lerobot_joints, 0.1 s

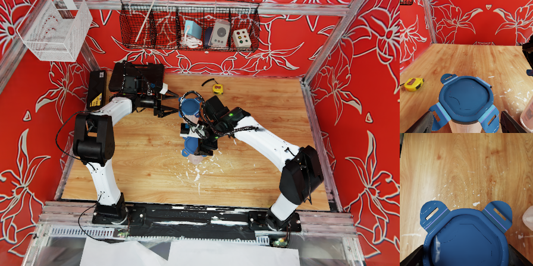R joints 41 99 82 -51 -25 -46, 257 9 150, -1 55 -83, 100 3 1, 86. L joints -6 116 81 -13 76 48, 431 106 171, 8 -98 -18, -100 -8 0, 70. Camera -112 -10 908, 48 1 -88, 4 -100 1
{"right_j1.pos": 41.4, "right_j2.pos": 99.1, "right_j3.pos": 82.0, "right_j4.pos": -51.0, "right_j5.pos": -25.2, "right_j6.pos": -46.3, "right_grip.pos": 92, "left_j1.pos": -6.0, "left_j2.pos": 116.4, "left_j3.pos": 80.8, "left_j4.pos": -13.4, "left_j5.pos": 76.3, "left_j6.pos": 47.5, "left_grip.pos": 75}

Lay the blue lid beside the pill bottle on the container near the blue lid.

{"right_j1.pos": 41.3, "right_j2.pos": 99.2, "right_j3.pos": 82.1, "right_j4.pos": -51.4, "right_j5.pos": -25.5, "right_j6.pos": -46.3, "right_grip.pos": 100, "left_j1.pos": -6.0, "left_j2.pos": 116.4, "left_j3.pos": 80.8, "left_j4.pos": -13.4, "left_j5.pos": 76.2, "left_j6.pos": 47.5, "left_grip.pos": 75}
